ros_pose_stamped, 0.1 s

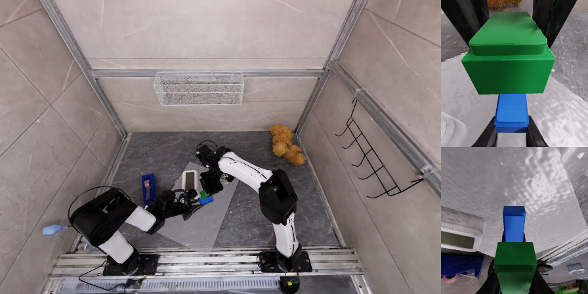R 256 10 119, -17 29 -94, -89 -45 2, 30. L 237 48 48, 39 -81 -44, -90 -44 1, 30. Camera -105 -39 866, 64 -2 -76, -2 -100 1
right_pose: {position: {x: 0.2556, y: 0.0103, z: 0.1195}, orientation: {x: -0.840, y: 0.516, z: 0.148, w: 0.079}}
right_gripper: {position: 0.0305}
left_pose: {position: {x: 0.2373, y: 0.0478, z: 0.0477}, orientation: {x: 0.721, y: -0.449, z: 0.446, w: 0.282}}
left_gripper: {position: 0.0301}

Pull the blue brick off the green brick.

right_pose: {position: {x: 0.2501, y: 0.0072, z: 0.1149}, orientation: {x: -0.844, y: 0.513, z: 0.137, w: 0.075}}
right_gripper: {position: 0.0000}
left_pose: {position: {x: 0.2373, y: 0.0489, z: 0.0448}, orientation: {x: 0.722, y: -0.448, z: 0.446, w: 0.282}}
left_gripper: {position: 0.0000}
